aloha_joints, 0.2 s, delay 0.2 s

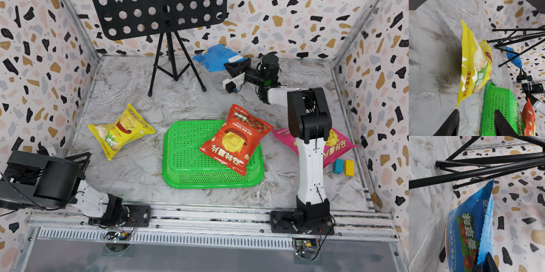R joints 13 137 91 39 -46 -92, 573 -49 138, 51 85 -10, 9 6 99, 3. L joints 86 88 38 -76 62 61, 158 418 115, 87 -34 -36, 18 -46 87, 42. Camera -138 11 851, 48 2 -88, 4 -100 0
[1.494, 1.529, 0.660, -1.319, 1.083, 1.057, 0.45, 0.219, 2.399, 1.582, 0.683, -0.799, -1.609, 0.03]

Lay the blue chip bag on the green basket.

[1.494, 1.529, 0.660, -1.319, 1.083, 1.057, 0.44, 0.197, 2.386, 1.579, 0.666, -0.827, -1.613, 0.00]
